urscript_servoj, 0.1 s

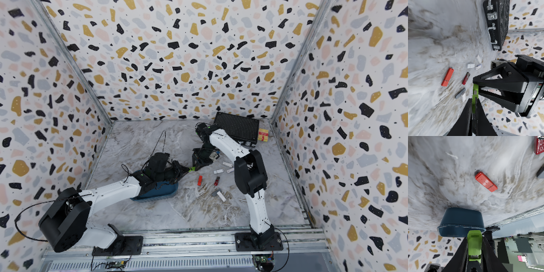R joints 29 123 107 -76 -31 89, 312 -32 118, -27 43 -86, -87 -50 2, 17. L joints -38 85 43 7 18 -79, 290 9 137, 43 -73 -53, 28 -45 85, 7. Camera -102 -52 880, 63 -3 -78, -3 -100 1
servoj([0.5076, 2.1405, 1.8609, -1.3347, -0.5464, 1.5446]) # right
rq_move(209) # right
servoj([-0.6629, 1.4805, 0.7517, 0.1180, 0.3219, -1.3771]) # left
rq_move(235) # left

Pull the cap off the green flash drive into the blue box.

servoj([0.5076, 2.1377, 1.8584, -1.3292, -0.5311, 1.5467]) # right
rq_move(255) # right
servoj([-0.6376, 1.3950, 0.7248, 0.0664, 0.3520, -1.3582]) # left
rq_move(255) # left
